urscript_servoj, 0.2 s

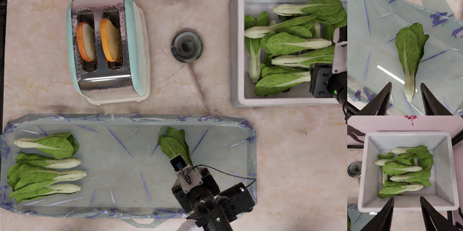R joints -1 116 117 -61 -1 -1, 502 -310 218, 52 0 -86, 1 -100 0, 54. L joints -63 120 93 -67 -24 -95, 235 -6 66, 35 24 -90, 52 -85 -2, 61. Camera 366 10 953, 4 3 -100, 0 -100 -3
servoj([-0.0142, 2.0213, 2.0457, -1.0582, -0.0102, -0.0228]) # right
rq_move(110) # right
servoj([-1.1080, 2.0901, 1.6165, -1.1624, -0.4180, -1.6576]) # left
rq_move(90) # left

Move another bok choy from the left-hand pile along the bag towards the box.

servoj([0.0838, 1.7980, 1.6845, -0.8942, -0.0003, -0.0063]) # right
rq_move(108) # right
servoj([-1.0654, 1.9669, 1.5966, -1.3234, -0.3998, -1.7801]) # left
rq_move(86) # left
